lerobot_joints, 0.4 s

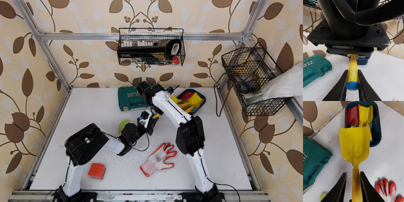R joints 34 129 125 -79 33 78, 432 -122 157, 40 -37 -84, -73 -69 -5, 31. L joints -46 121 51 68 -2 0, 379 -78 139, 71 -70 0, -70 -71 0, 24. Camera -132 -63 889, 64 1 -76, 0 -100 -1
{"right_j1.pos": 33.8, "right_j2.pos": 128.6, "right_j3.pos": 125.4, "right_j4.pos": -79.1, "right_j5.pos": 32.5, "right_j6.pos": 78.5, "right_grip.pos": 33, "left_j1.pos": -46.5, "left_j2.pos": 120.6, "left_j3.pos": 51.4, "left_j4.pos": 67.8, "left_j5.pos": -2.4, "left_j6.pos": -0.4, "left_grip.pos": 26}

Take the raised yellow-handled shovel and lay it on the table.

{"right_j1.pos": 33.1, "right_j2.pos": 130.7, "right_j3.pos": 137.4, "right_j4.pos": -88.7, "right_j5.pos": 31.1, "right_j6.pos": 79.4, "right_grip.pos": 34, "left_j1.pos": -45.0, "left_j2.pos": 117.8, "left_j3.pos": 46.8, "left_j4.pos": 69.9, "left_j5.pos": -3.0, "left_j6.pos": -0.8, "left_grip.pos": 0}
